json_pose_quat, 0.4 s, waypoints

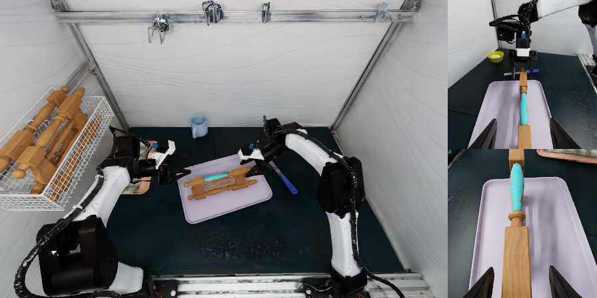R 392 -38 131, -17 74 -65, 97 25 2, 57. L 335 181 245, 25 -94 -22, -97 -25 1, 57. Camera -58 59 795, 64 -1 -77, -2 -100 0
{"right": {"position": [0.392, -0.038, 0.131], "rotation": [0.323, -0.555, -0.720, -0.262], "gripper": 0.057}, "left": {"position": [0.335, 0.181, 0.245], "rotation": [0.384, 0.619, -0.475, 0.493], "gripper": 0.057}}

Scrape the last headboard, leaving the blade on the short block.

{"right": {"position": [0.396, -0.078, 0.178], "rotation": [0.331, -0.555, -0.718, -0.258], "gripper": 0.058}, "left": {"position": [0.335, 0.181, 0.238], "rotation": [0.382, 0.621, -0.475, 0.493], "gripper": 0.058}}
